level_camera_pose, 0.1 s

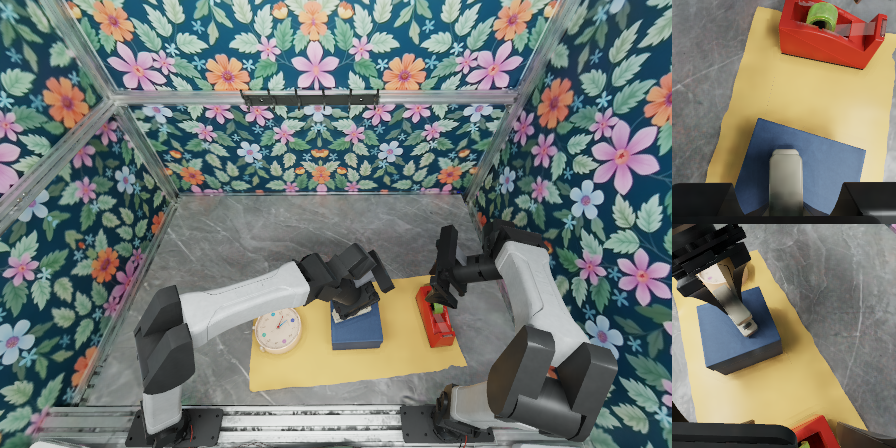R 237 649 324, -68 70 23, 33 1 94, 74. L 35 696 286, 46 87 18, 34 1 -94, 23. Camera 806, 0 78 63, 100 0 0
R559662331432570523533501594074 L509674322546587518534501406023

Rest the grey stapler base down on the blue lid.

L511680320546587517535500406013
